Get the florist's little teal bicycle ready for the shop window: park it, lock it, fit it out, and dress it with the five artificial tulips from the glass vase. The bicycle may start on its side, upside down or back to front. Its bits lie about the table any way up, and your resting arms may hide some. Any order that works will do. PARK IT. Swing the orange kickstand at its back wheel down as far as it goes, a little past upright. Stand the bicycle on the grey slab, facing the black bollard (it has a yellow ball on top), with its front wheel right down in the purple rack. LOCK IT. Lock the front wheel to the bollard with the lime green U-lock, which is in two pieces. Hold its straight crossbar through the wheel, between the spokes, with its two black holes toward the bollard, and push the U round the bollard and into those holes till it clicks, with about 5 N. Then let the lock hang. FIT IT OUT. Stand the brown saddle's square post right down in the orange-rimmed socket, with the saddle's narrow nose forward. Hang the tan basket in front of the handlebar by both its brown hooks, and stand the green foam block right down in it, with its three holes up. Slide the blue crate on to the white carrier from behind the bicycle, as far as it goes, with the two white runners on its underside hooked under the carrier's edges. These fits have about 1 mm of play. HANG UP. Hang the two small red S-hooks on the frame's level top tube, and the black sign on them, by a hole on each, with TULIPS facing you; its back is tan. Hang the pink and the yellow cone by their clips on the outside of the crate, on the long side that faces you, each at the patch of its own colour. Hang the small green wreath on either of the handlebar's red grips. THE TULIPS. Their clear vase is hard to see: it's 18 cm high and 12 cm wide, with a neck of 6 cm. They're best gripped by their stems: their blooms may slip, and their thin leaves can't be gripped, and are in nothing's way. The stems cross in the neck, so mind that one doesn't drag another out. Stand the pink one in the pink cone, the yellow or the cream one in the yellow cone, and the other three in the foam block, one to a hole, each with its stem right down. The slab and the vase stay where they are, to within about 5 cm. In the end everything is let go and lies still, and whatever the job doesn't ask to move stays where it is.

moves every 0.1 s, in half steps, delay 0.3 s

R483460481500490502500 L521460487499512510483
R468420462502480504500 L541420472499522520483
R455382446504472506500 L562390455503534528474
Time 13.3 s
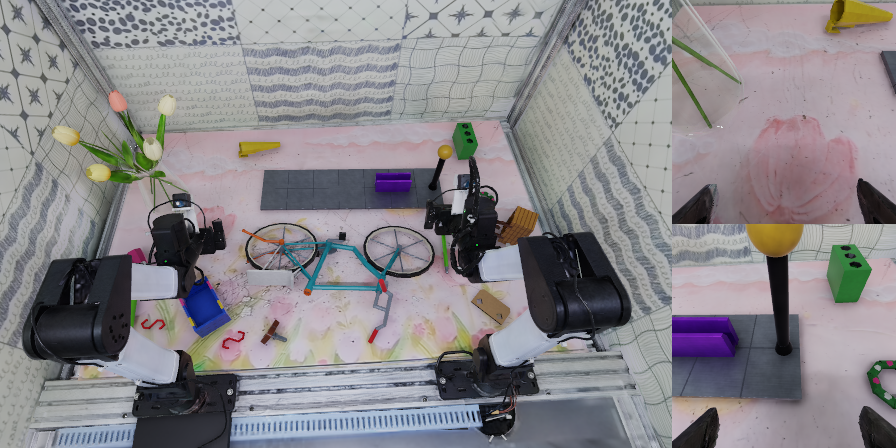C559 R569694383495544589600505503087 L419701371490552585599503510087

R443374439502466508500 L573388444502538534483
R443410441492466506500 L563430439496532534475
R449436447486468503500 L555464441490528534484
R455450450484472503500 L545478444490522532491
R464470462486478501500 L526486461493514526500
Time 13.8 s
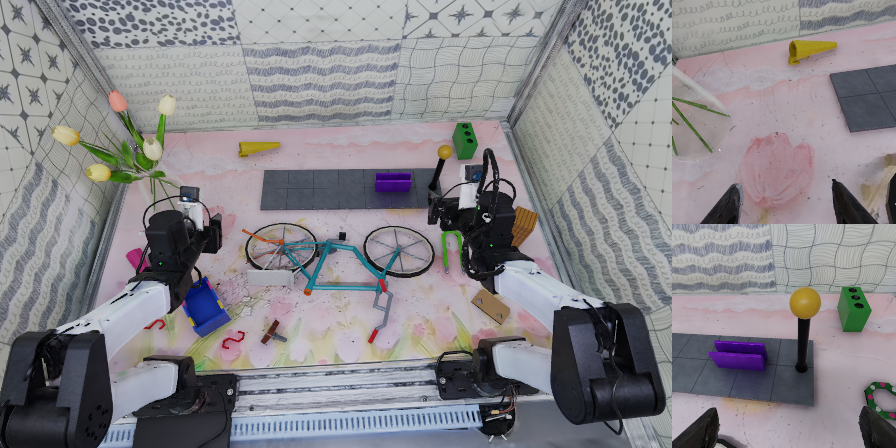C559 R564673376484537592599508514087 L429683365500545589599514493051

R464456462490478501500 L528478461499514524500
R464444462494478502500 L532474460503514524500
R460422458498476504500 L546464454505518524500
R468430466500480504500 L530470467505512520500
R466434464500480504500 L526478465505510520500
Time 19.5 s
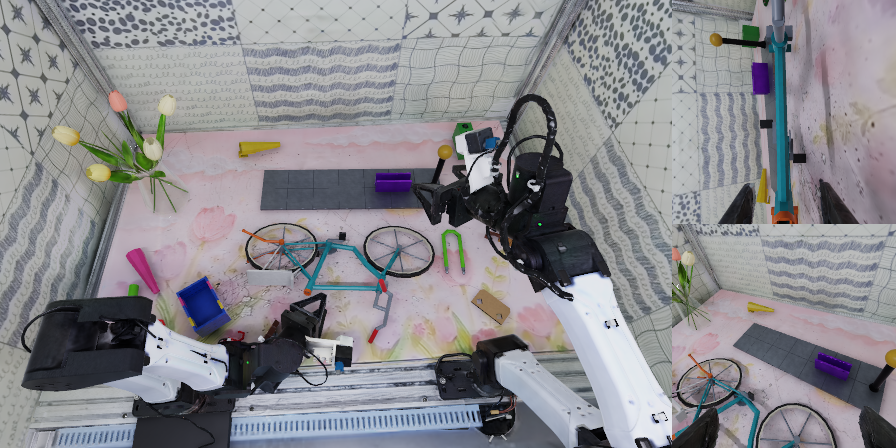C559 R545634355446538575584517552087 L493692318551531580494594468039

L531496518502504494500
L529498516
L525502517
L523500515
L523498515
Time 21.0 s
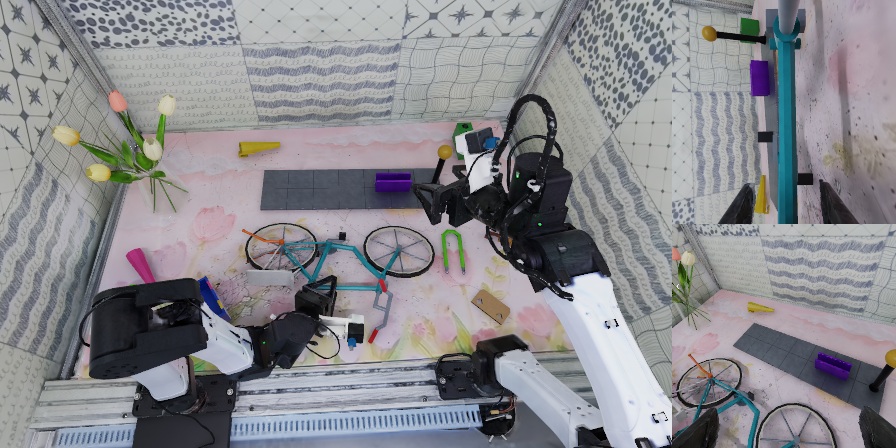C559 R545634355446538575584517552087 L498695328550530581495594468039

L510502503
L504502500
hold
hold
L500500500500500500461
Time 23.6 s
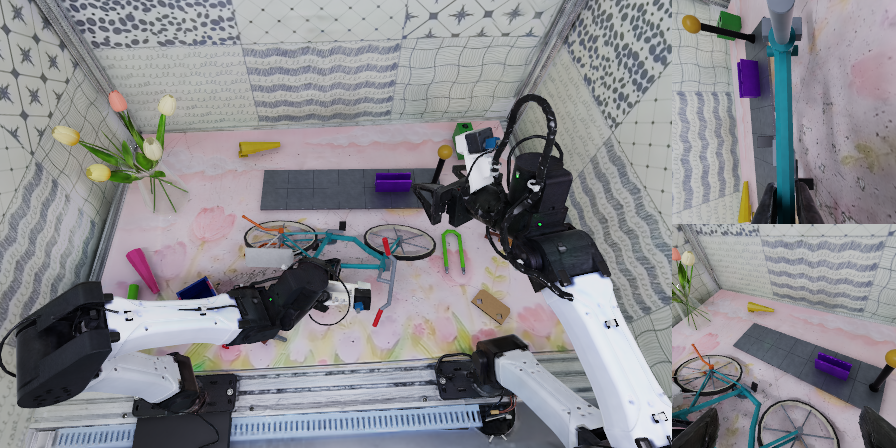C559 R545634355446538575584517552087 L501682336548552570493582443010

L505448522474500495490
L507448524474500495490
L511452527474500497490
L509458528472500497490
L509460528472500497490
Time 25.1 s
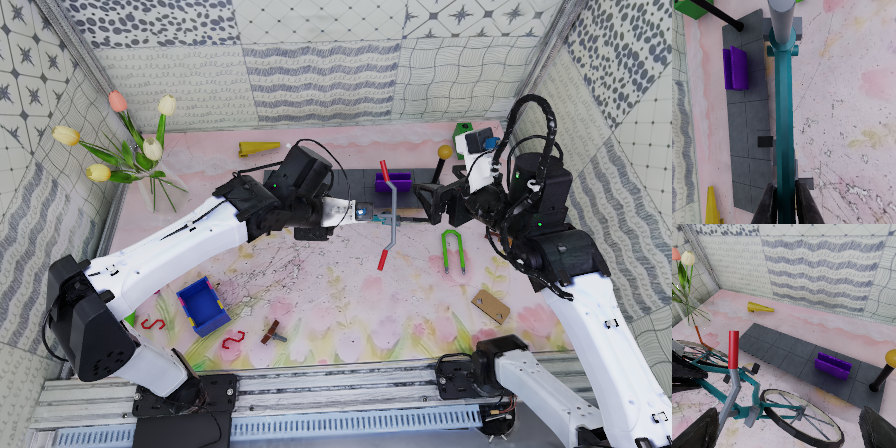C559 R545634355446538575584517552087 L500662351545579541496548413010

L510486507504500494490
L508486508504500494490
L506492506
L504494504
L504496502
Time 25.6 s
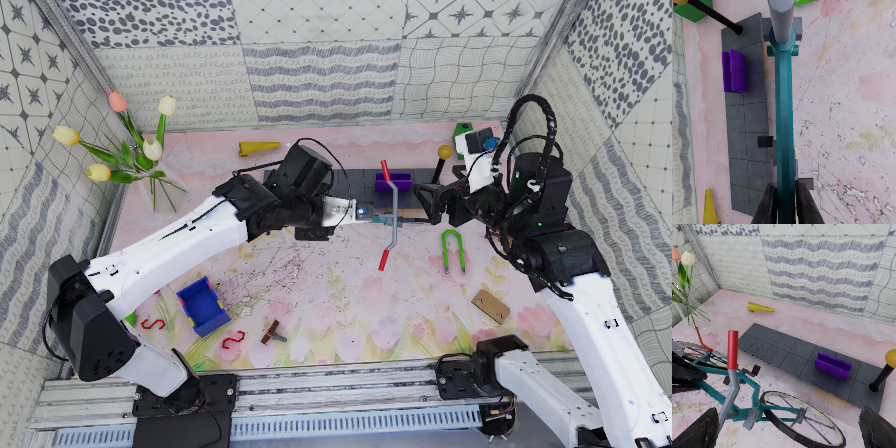C559 R545634355446538575584517552087 L500662351547578541496548412010

hold
hold
hold
hold
hold
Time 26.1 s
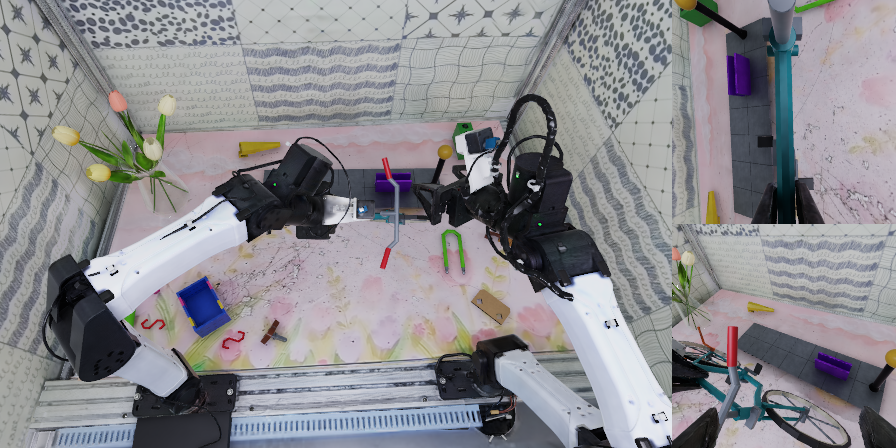C559 R545634355446538575584517552087 L501661351548577542497549413010

R487518479494504504481 L482494507494494498490
R474534459490506507481 L465490514488488493490
R465552440483508511489 L453484520483484489490
R480550457484512509500 L457488512484486491490
R484552463482518509480 L458486504481486489490
R480554463481520511480 L458484500479488489490
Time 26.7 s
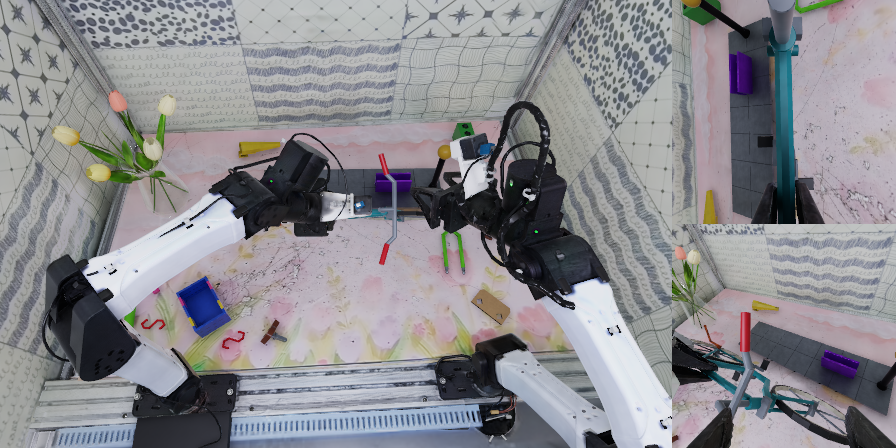C559 R542636351444538574583519553069 L499660353549577541501547412010

R468566450479518511489 L452478500477486485490
R484554467484520509500 L460480500483488489490
R487546473485526511483 L460484496481488489490
R483544471485528513483 L458482494479488487490
R470552458485526515491 L452478498475486485490
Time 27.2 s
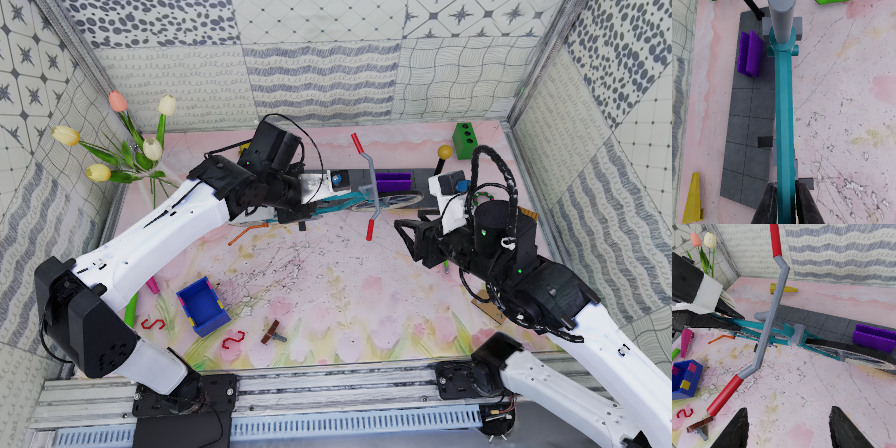C559 R533645338442542570581529551048 L491658359549577540514538409010

R483544475489524511500 L460482496479488487490
R485538481491530514500 L462484494479490487490
R477536481491532518500 L464490490475490487490
R460542464489528519500 L458490492473488485490
R473536479491526516500 L466494494475490487490
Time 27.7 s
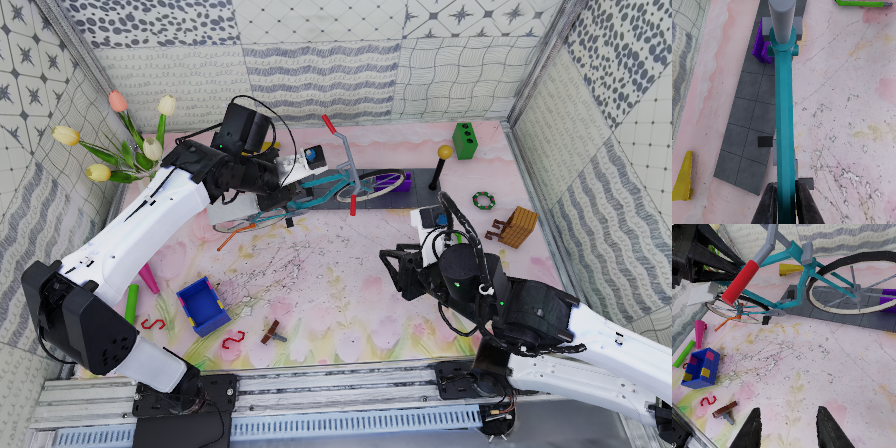C559 R526652328443545569582538544032 L482654363551577539527529408010

R473532483493530520500 L466500494473490487490
R467530480495530524500 L468504492471492486490
R454536468493528524500 L462502496467490484490
R465528478495524522500 L468504492473492487490
R465528484495528524500 L487506483476496491490
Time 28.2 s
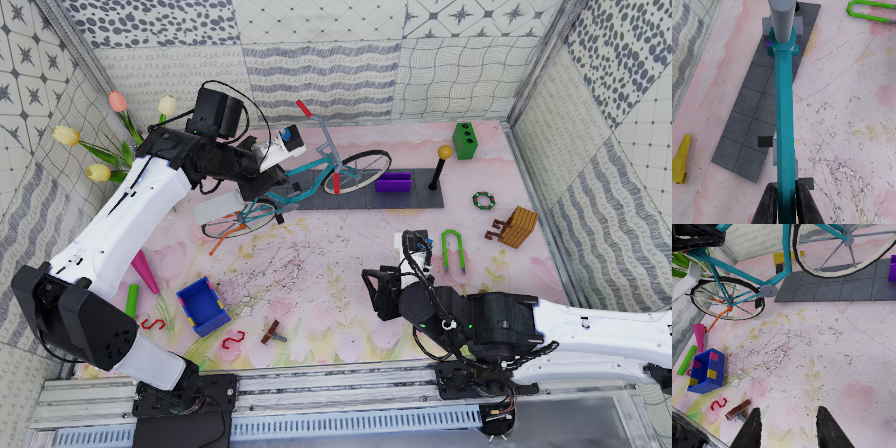C559 R517659320446546570582546533032 L474650366553576538537519409010

R457522484496528530500 L503512472480502493490
R443526475496528532500 L509512472482504495490
R455518484499524528500 L509510476484504495490
R450506495498526536500 L509510478486504495490
R438498505500528546500 L509510478486504495490
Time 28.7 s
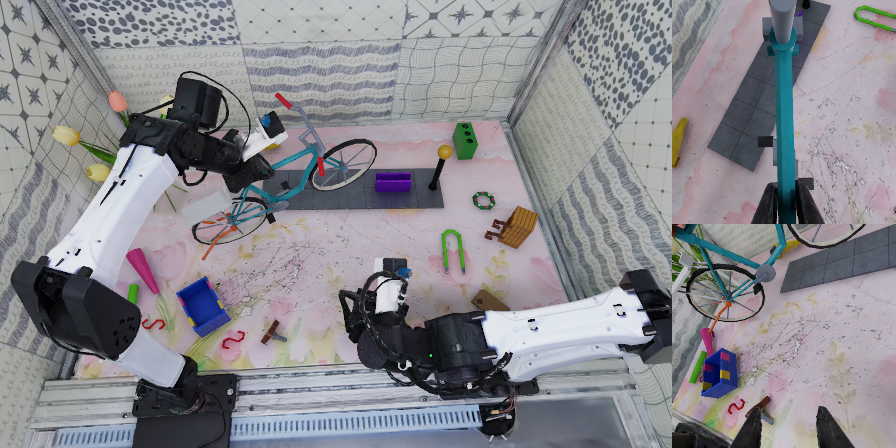C559 R506668313449546573581554523032 L468649368554576536544511411010

R432502503502526544500 L507510480488504495490
R431508519504526544500 L505510486492502498490
R434500537505526550500 L502506492
R446492541508524546500 L502504496
R459488562510522545500 L500504496
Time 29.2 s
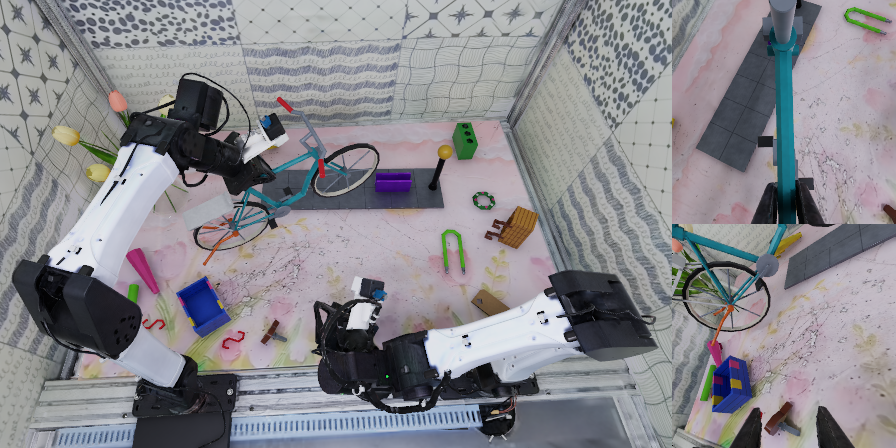C559 R495676311452540578575565512032 L469649366556576532543506410010

R468484574512518543500 L500504498
R474488587514518541500 L500504498
R483498589514512533500 L500504498
R488498585513506529500 L500504498
R494494586513504529500 L500504498
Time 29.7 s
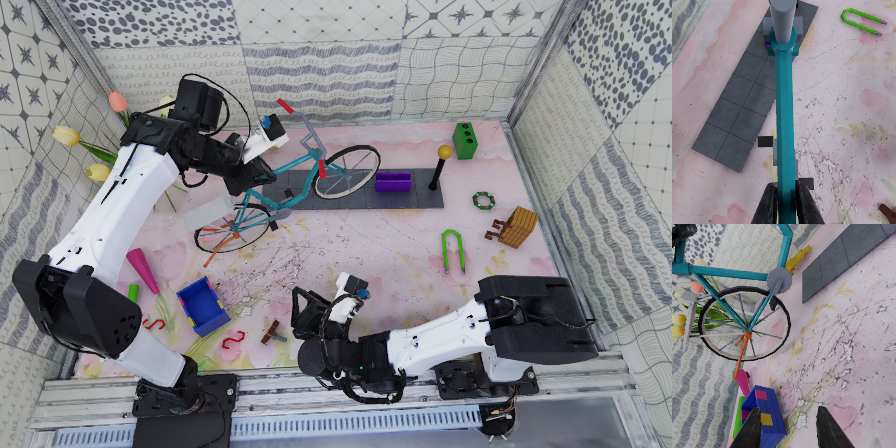C559 R484678321454526585557582506032 L469649366556576531543505410010

R495492560511500523500
R497496558511498519500
R499496564511498517500
R500498574511498517500
R501498564511498513500
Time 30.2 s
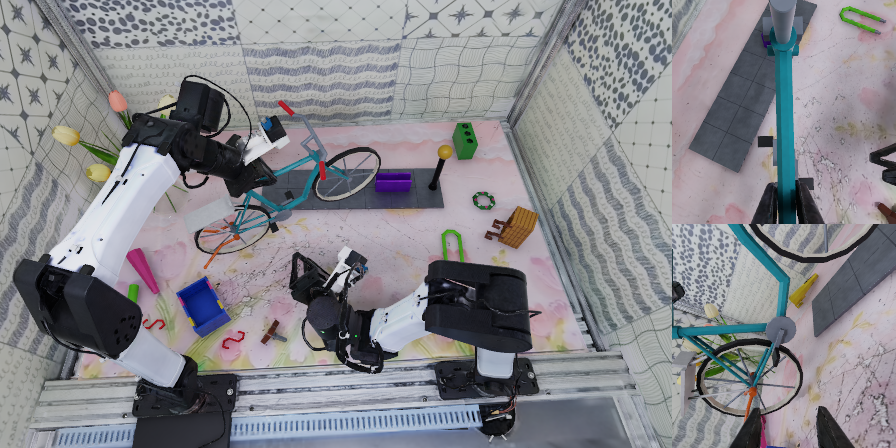C559 R483679339459513590543590507032 L469650365556577530543504410010

R495492550511496513500
R494490540509494512500
R494494536507494510500
R498498534508494506500
R500502530506496504500
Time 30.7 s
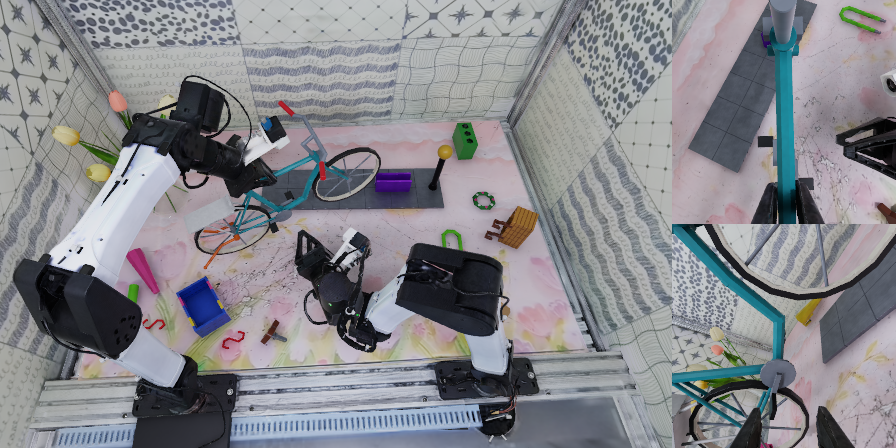C559 R484680352460505592535593510032 L469650365556577530543504410010

R499504522506496502500
R497504518504496502500
R499504516
R499506516
R501508518504498500500
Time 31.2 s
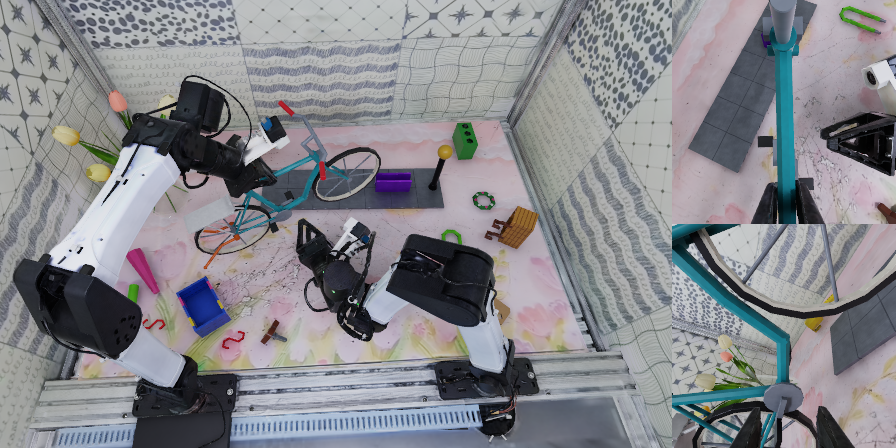C559 R484679358459500591529595513032 L469650365556577530543504410010

R499510512
R500510506
R500506502
R500504500
R500506500
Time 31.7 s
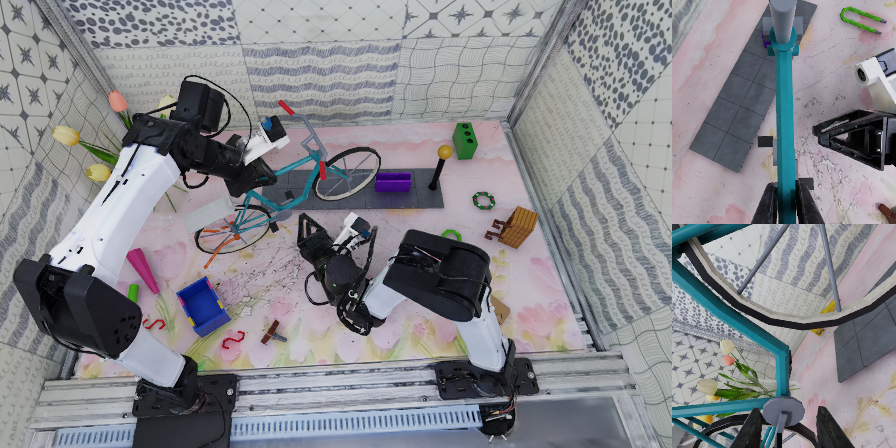C559 R484679361459499591528595514032 L469650366556577531543504410010

R500506500
R500508502
R500508502
R502504500
hold
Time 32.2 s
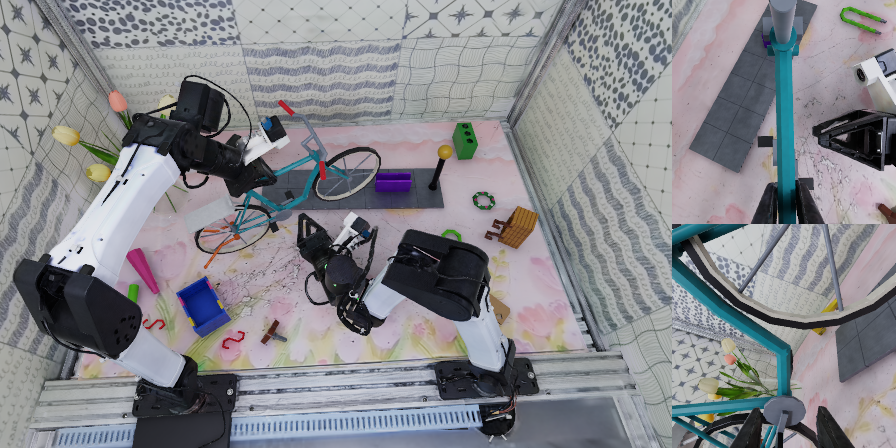C559 R484679361458498591527595515032 L469650366556577531543504410010

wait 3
R494498508
R487492517
R481490527500498500500
R476492531
R479504527496496496500
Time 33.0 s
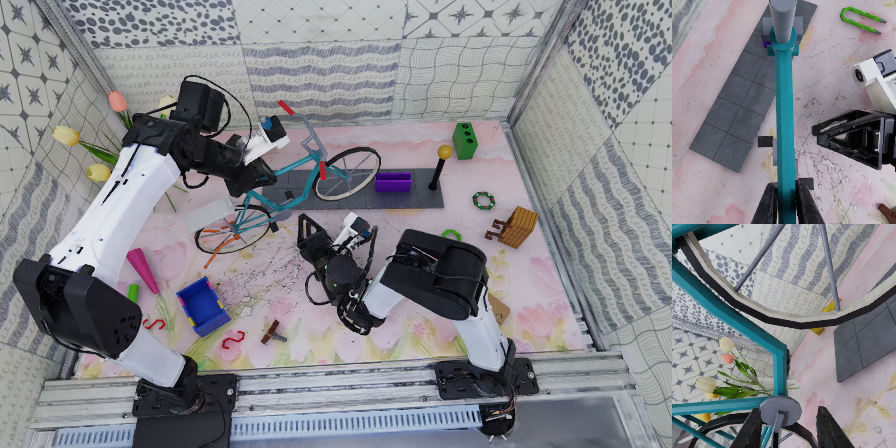C559 R484679362458497591528595516032 L469650366556577531543504410010

R481512521496496494500
R483516519494498494500
R485516519496498494500
R485514521496498496500
R487514521
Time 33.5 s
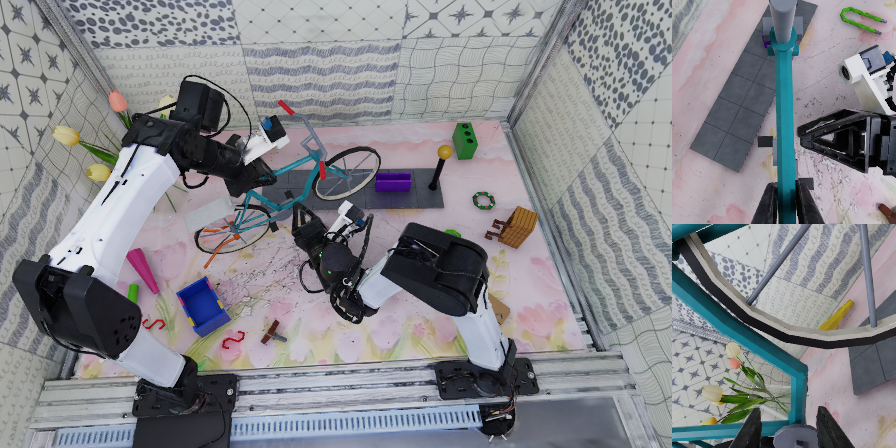C559 R481676367458495590526595517032 L469650366556577531543505410010

R489512515
R489510513
R489510513
R489510513
R491512514
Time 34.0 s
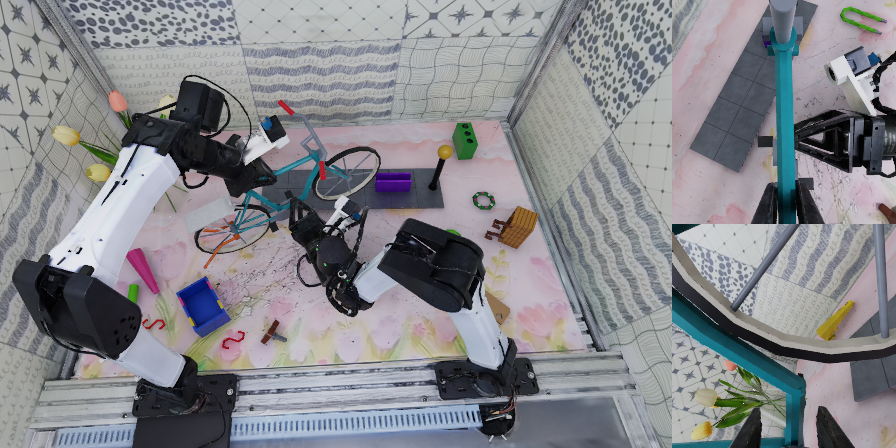C559 R479676371457496590527595517032 L469650366556577531543505410010

R491512512
R493512510
R494510508
R496510506
R496510504
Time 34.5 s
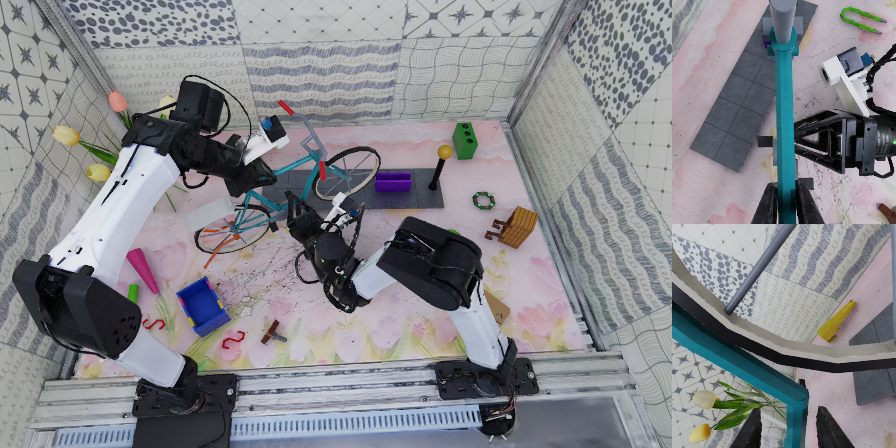C559 R478676372457496590527595517032 L469650366556577531543505410010

R496510504
R496510504
R496508504
R498506502
hold
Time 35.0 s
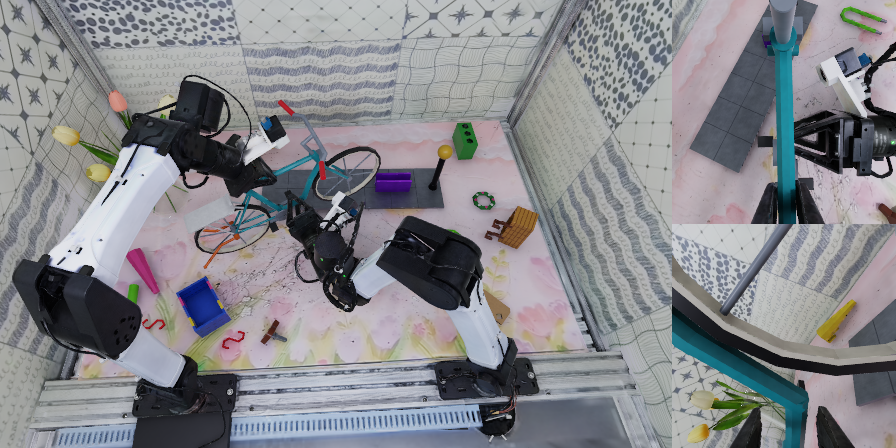C559 R477677373457497590527595517032 L469650366556577531543505410010

hold
hold
R500498500500500500469
R500498500500500500469
R500498500500502500489
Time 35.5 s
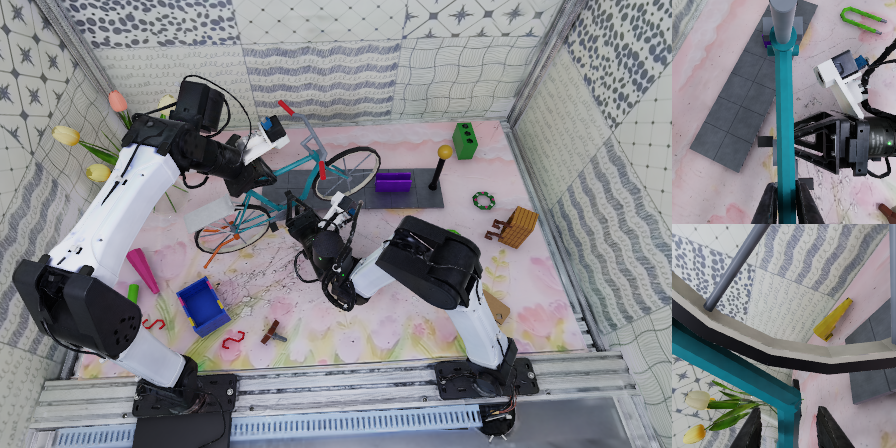C559 R477678373457498590528595515032 L469650366556577531543505410010

R500498500500502500489
R500498500500502500489
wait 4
L500500500500502500515
L500500500500502500515
L500500500500502500513
R502484500504500506490 L500506496
R502470500507500510490 L498510496
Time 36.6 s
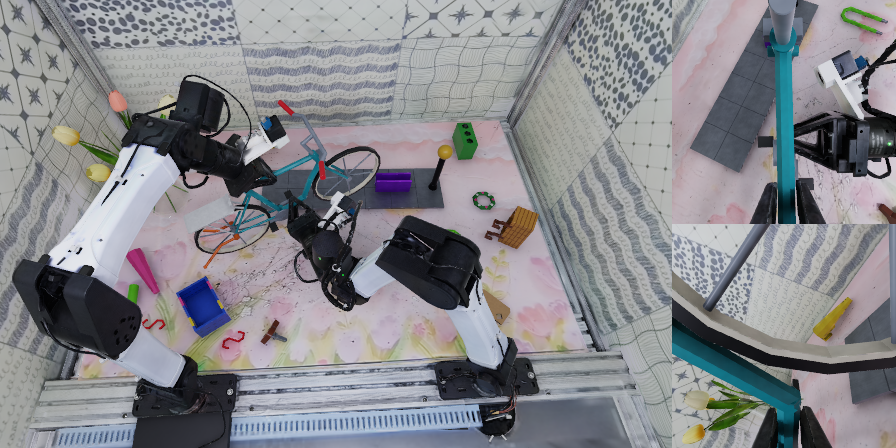C559 R477679373457500590530594514012 L469649366556576532543505410017

R502468500507500512490 L498510496
R500468500507500512490 L492502494
R500472498507500510490 L486494491494500502500
R500478500506500506490 L483484487
R500486500 L479476487
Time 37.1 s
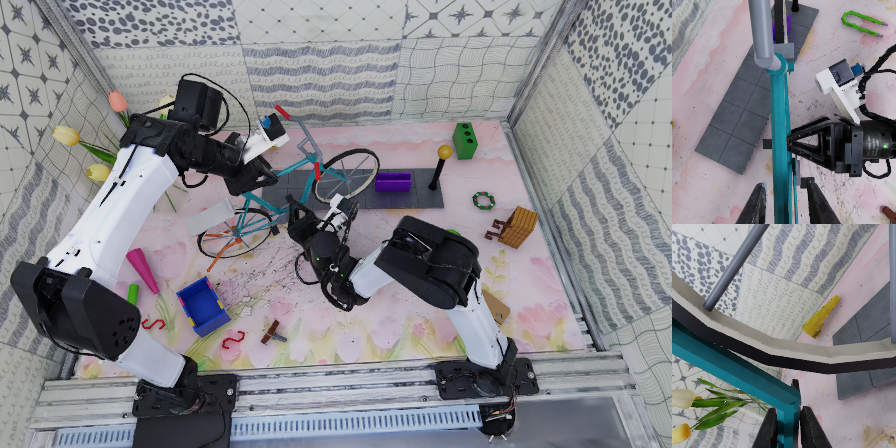C559 R477681373457502590532594513012 L470649366557576532543506410024

R502494500 L465464482
L455452476
L465462478
L479484479494500502500
L493506482492502502500
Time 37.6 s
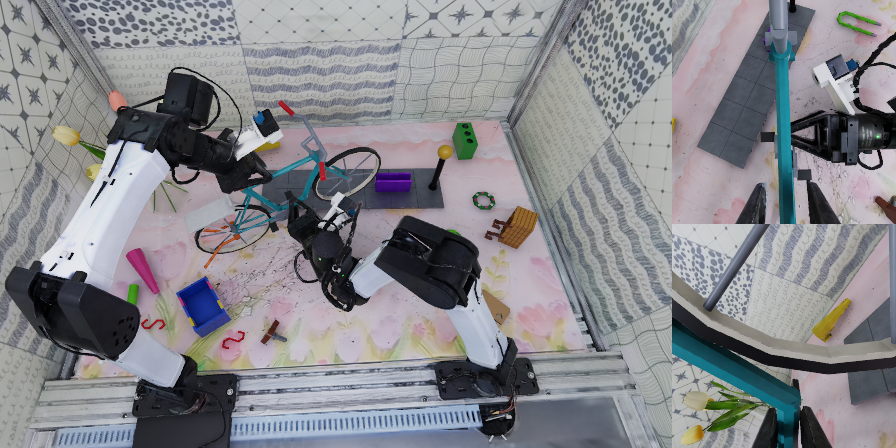C559 R477678373457498590528595515012 L466644364557576532542506410024

L495508488492500502500
L494506492
L494504494
L496504496
hold
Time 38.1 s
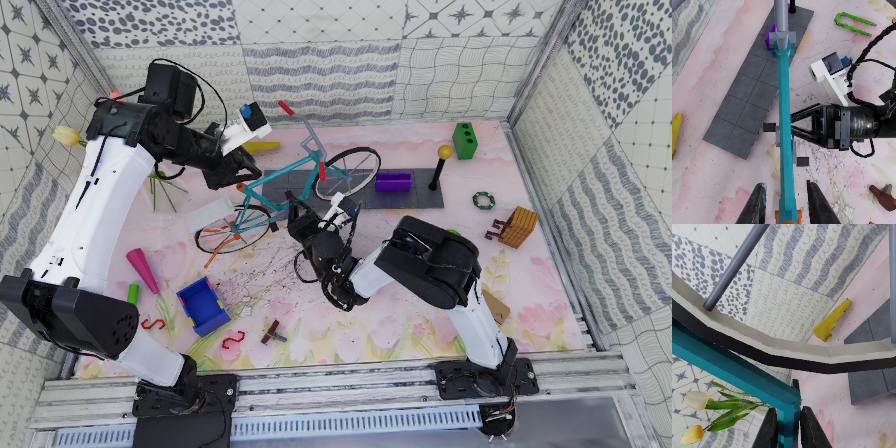C559 R477678373457498590529595516012 L463640362557576531542506410024

hold
hold
R519516513492506498490 L507498472506490494493
R541530526486514497490 L515496445510482491493
R553540531484520495490 L518492431515476489500
R568532544482526497490 L523482443523470487492
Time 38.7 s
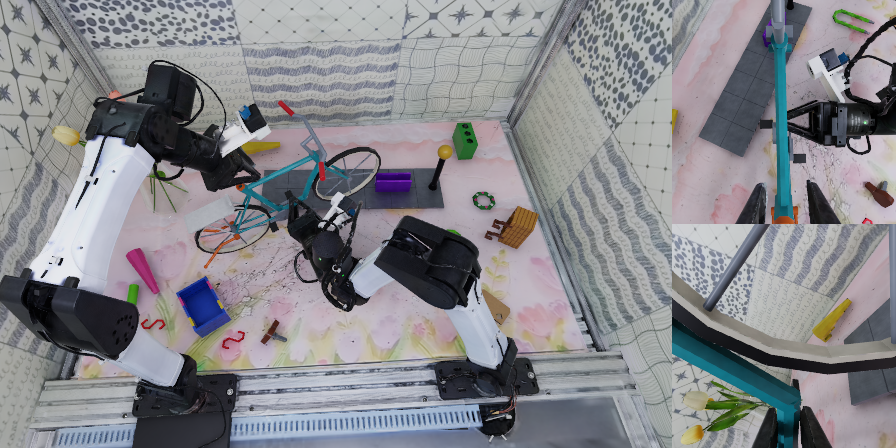C559 R477678373457498590529595516012 L463640361556577530543504410022

R576520550482530497490 L520492463525464487492
R568510548484526499490 L515508481519462489500
R565494551488526503490 L512516495519460489500
R561486555490526505490 L510516507521456487500
R553482553492524506490 L508516508521458487500
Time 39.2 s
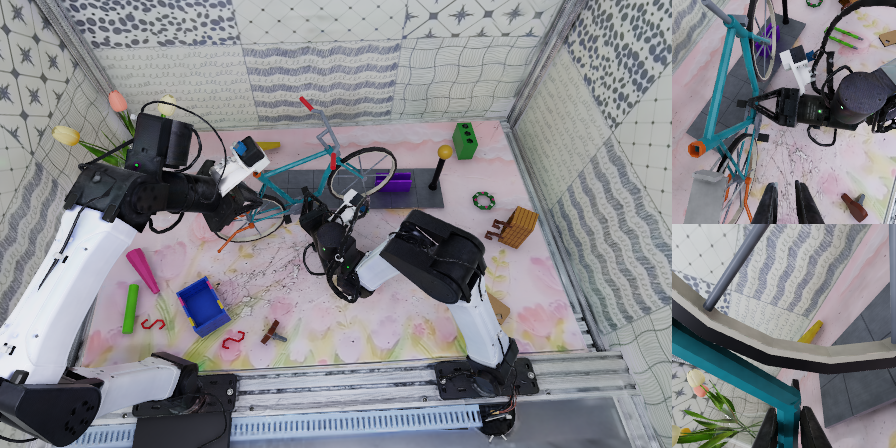C559 R487682381469506595533594505012 L467640344558570541552507415010

R549472563497524510490 L505516516523456485490
R547466568501524512490 L503516526525454483490
R541466564503522514490 L501518528523456483500
R538480572505522516490 L496518538525454483500
R534500576507520518490 L494518548527452481500
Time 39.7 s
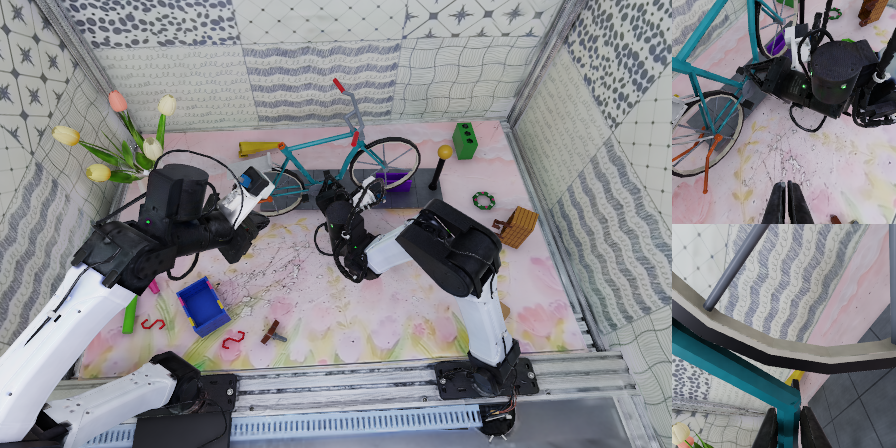C559 R498680392484509598530595496012 L470646338554562556566510425000

R526518571505518518490 L494516548527454481500
R516534547501512510490 L489522560529452479500
R505536520498506506490 L484524571533448478500
R500524506 L478528583535446476500
R494516504 L475524591535448476500
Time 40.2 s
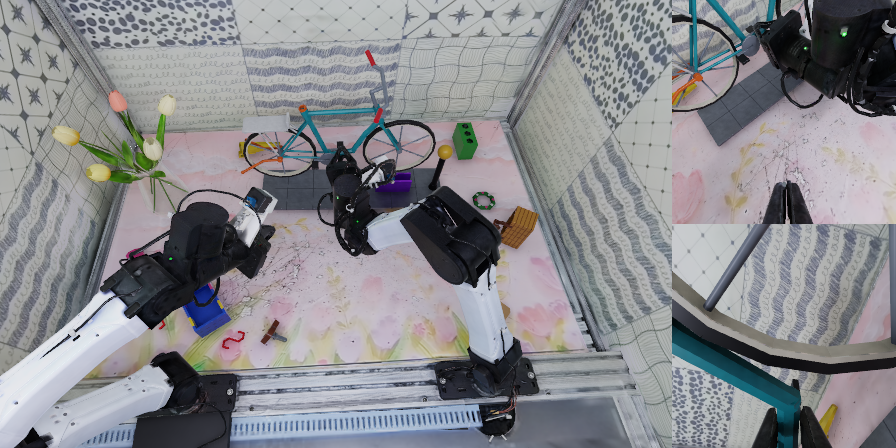C559 R505673406497502600519598499012 L471656340546554571579512440000

R492516504 L478506581533456478500
R494516504 L472494583533458476500
R494516504 L466490586535460476500
R496514500 L461500588533460478500
R496506500 L459504588529462479500
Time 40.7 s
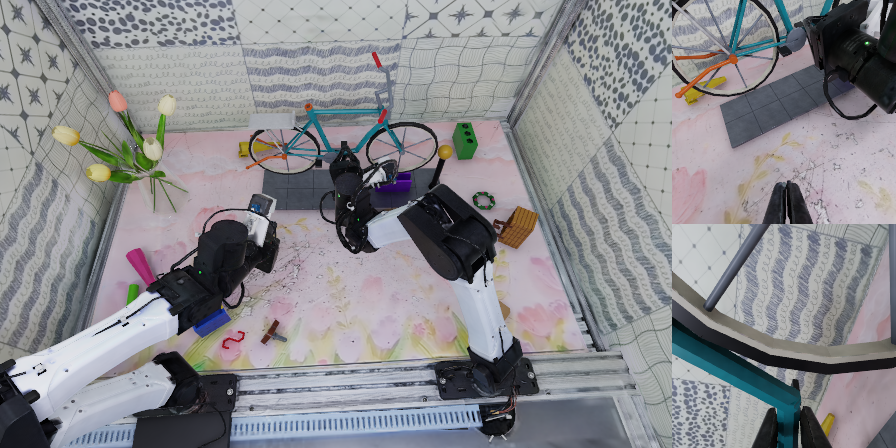C559 R507675408499502600518598498012 L469669351531543585591512461000

L457496588531464480500
R498496500 L458488586531464480500
L467480564529472483500
L471472555527476483500
L471464551527478485500
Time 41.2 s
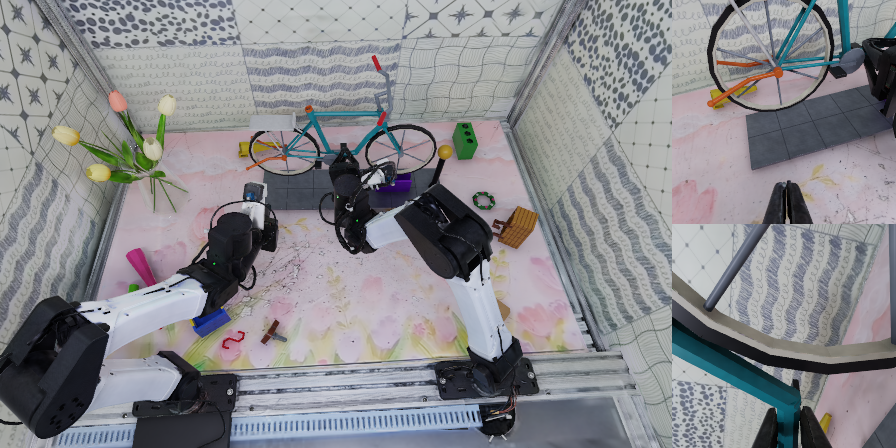C559 R506677408499503600517599498012 L463676367516533593598509480000

L469468551523478485500
L474476543519480489500
L478478535517482489500
L480480531516484491500
L479484527514484493500
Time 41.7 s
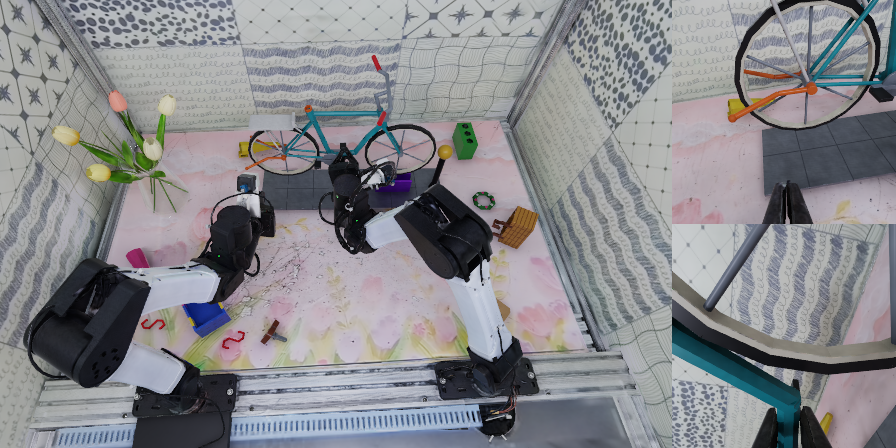C559 R506677408499502600517599498012 L459677376509525597599506490000

L479484527512484493500
L479484525512484493500
L481486525512484493500
L483488519510486493500
L485490513508488494500
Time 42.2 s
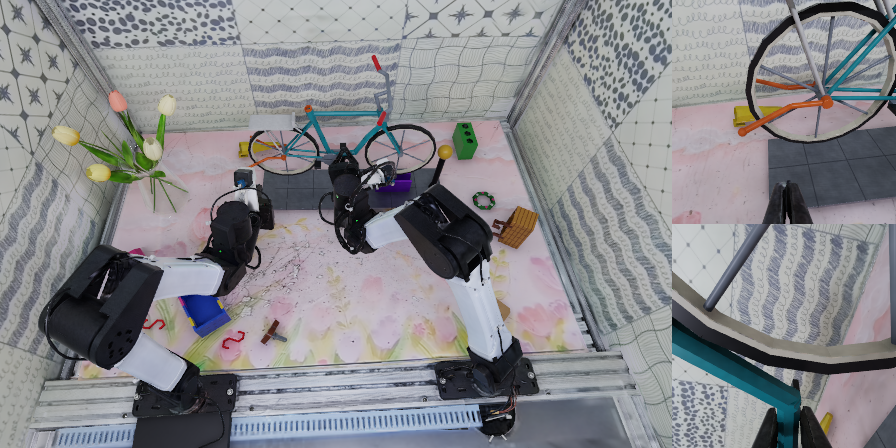C559 R506677408499502600517599498012 L458677381505521598600504494000

L486486509508488494500
L488486507508488494500
L488488507508490494500
L488488507508490494500
L490490507506492496500
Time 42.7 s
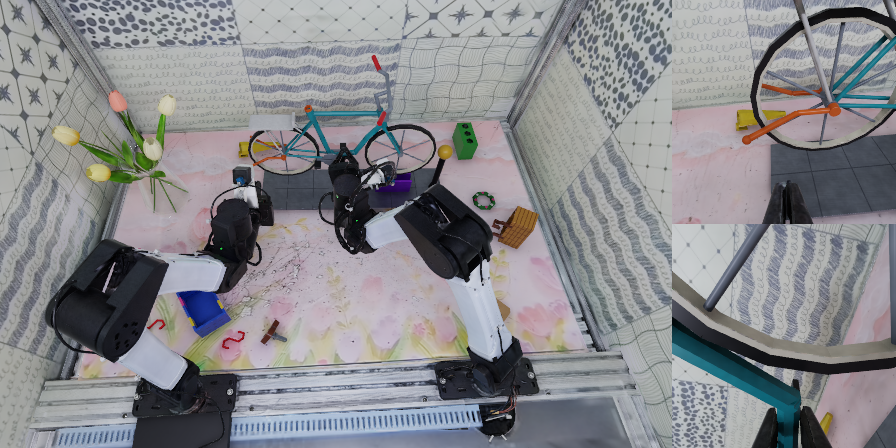C559 R506677408499502600517599498012 L457677382504519598600503495000

L492494504504494498500
L494496502
hold
hold
L500506500
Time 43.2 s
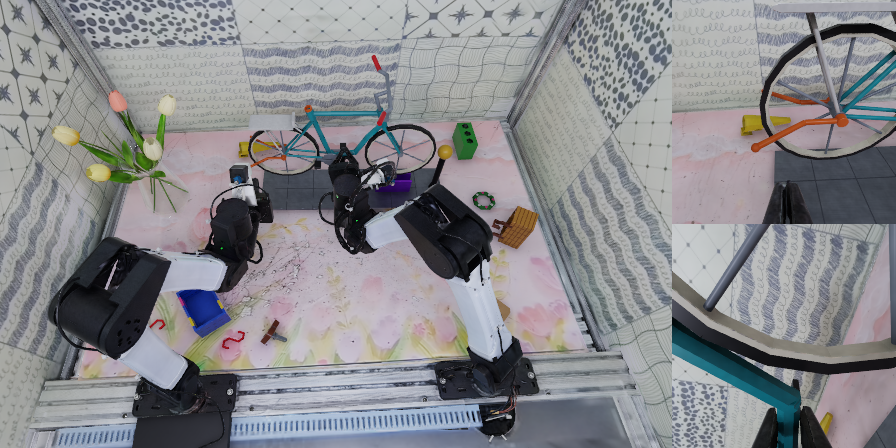C559 R506677408499502600517599498012 L456675384500516599600501499000

L502506500
L502504498
hold
hold
hold
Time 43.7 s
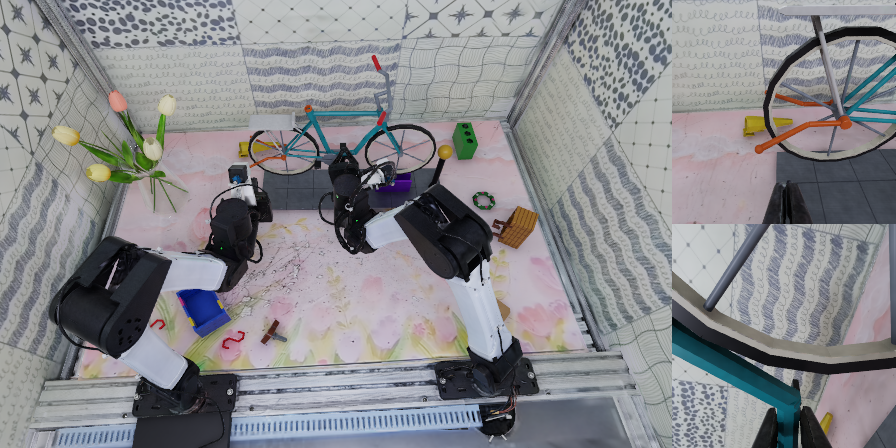C559 R506677408499502600517599498012 L455675384499515599600501500000

R496512498 L502506504
R494522494 L501510510
R494534496 L501514516
R496544496 L503512520
R500546498 L503506522502500500500
R502540498 L505502518
R502530498 L503500516
R502518498 L503498510
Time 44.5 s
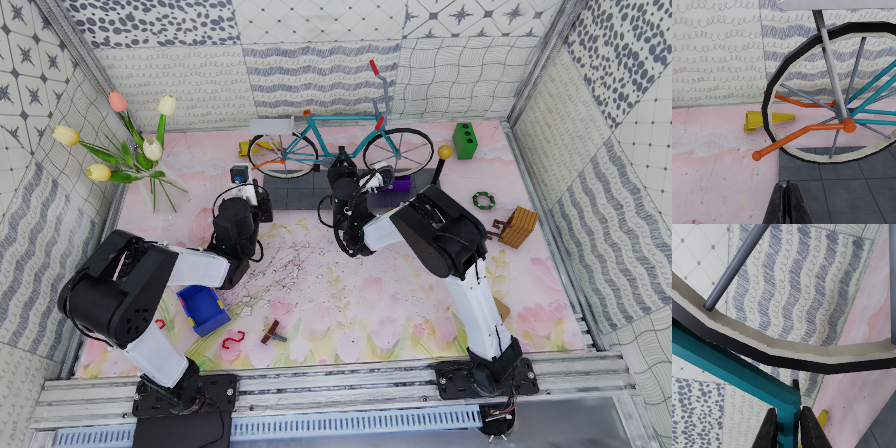C559 R505680408498503600517598498012 L455678386498517598600502501000

R502518498 L504496508
R502520498 L504494504
R502526498 L504496504
R502530498 L504498504
R502524498 L504498504
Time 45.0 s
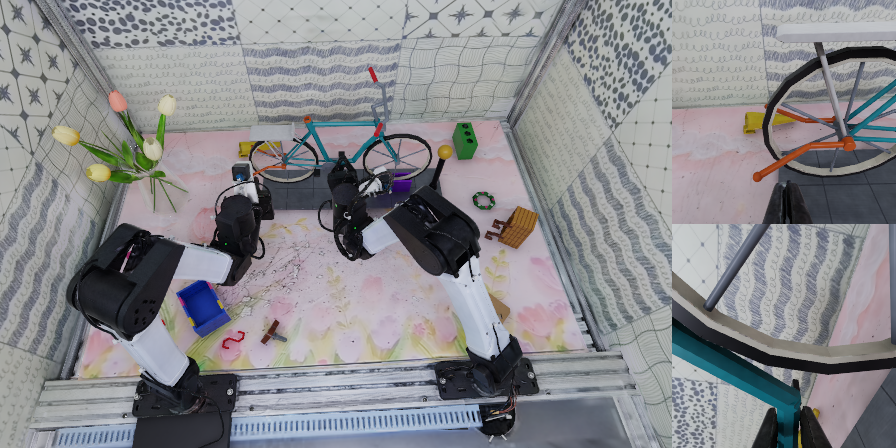C559 R505684408499503600517599498012 L455679388498517599600502502000

R500516498 L504498502
R500508498 L504498502
R502508498
R500508498
R500510498
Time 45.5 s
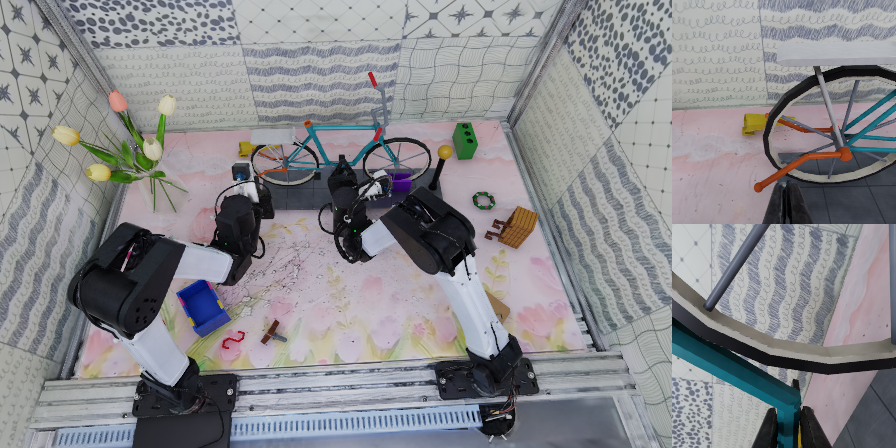C559 R505687408499503600517598498012 L455679388498516599600501502000

R500510498
R502508498
hold
hold
hold
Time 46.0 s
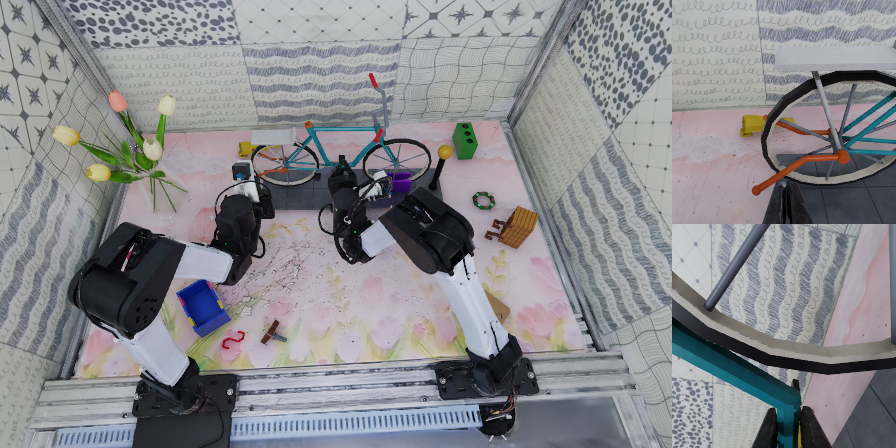C559 R505688408499502600517599498012 L455679388499516599600501501000

hold
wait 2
L499504522
L498508546
L499510560
L501512560
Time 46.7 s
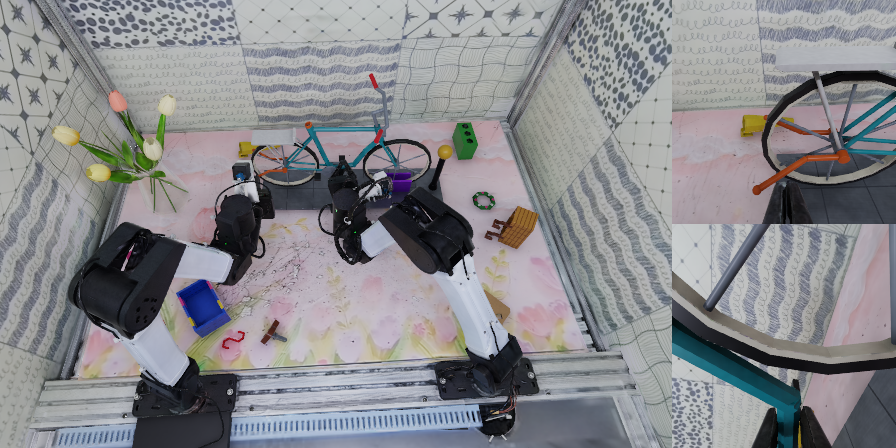C559 R506688408499502600517599498012 L455679388499516599600501501000

L504512542
L504512530
L501524514
L498532506496504502500
L494542500
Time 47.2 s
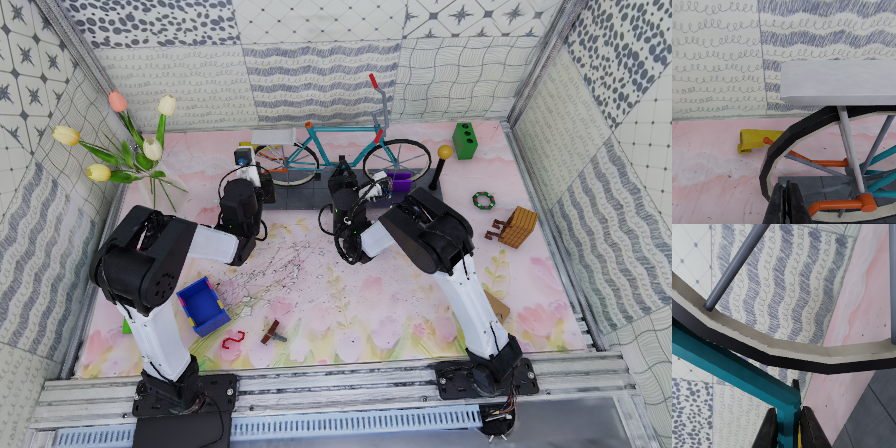C559 R506688408499502600517599498012 L454680400498514599600501502000

L494542498
L498546496
L500556492
L507564490496500500500
L511564489494500502500
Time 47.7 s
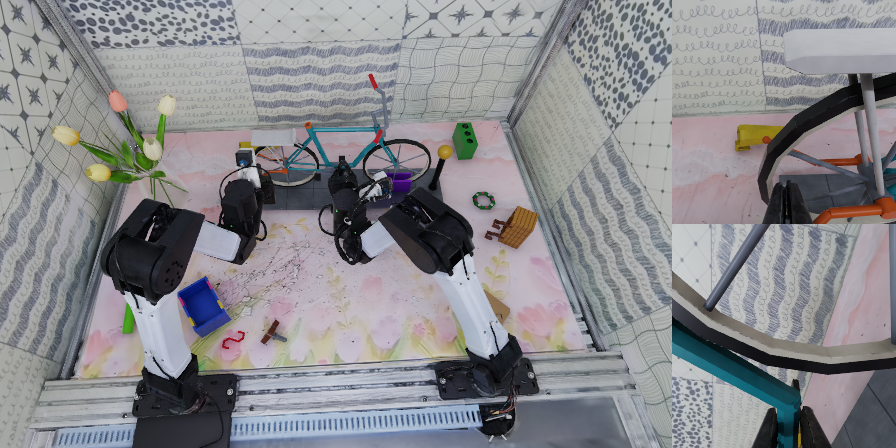C559 R505688408499502600517598498012 L454685402499515599600501501000

L519562489492500500500
L525558489490500499500
L536552492488500499500
L544544494488500499500
L548540494486498497500
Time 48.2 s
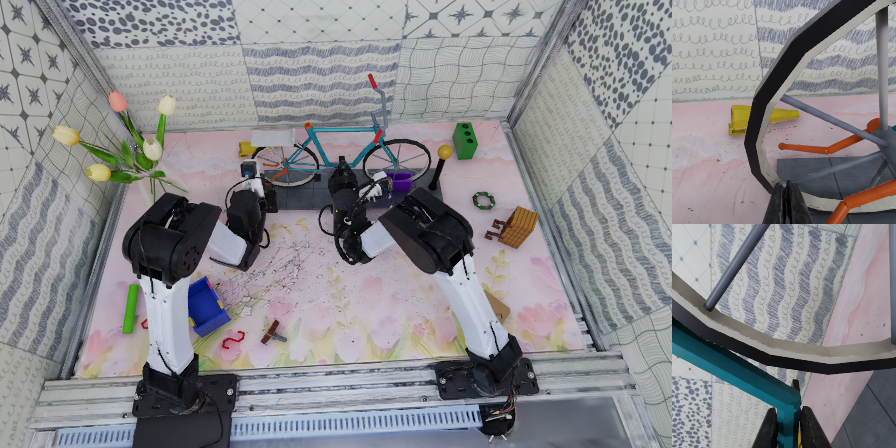C559 R505688408498502600518598498012 L454695402499517599600502501000

L548540492486498497500
L537536490486496499500
L531534490486496499500
L527530489488496499500
L523530489488498499500
